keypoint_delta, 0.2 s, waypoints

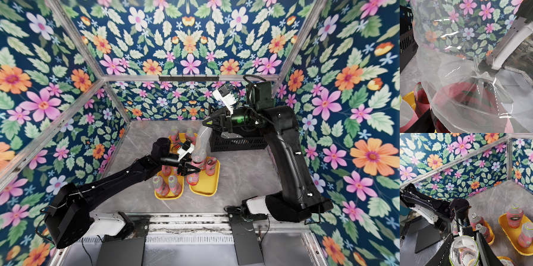R 24 324 319, -95 27 12, 22 36 91, 28. L -12 554 257, 97 22 -8, -1 -33 -94, 63. Camera 803, 0 78 63, 100 0 0

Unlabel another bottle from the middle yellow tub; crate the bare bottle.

R501499504507512534496491482 L498498498500499504501495496
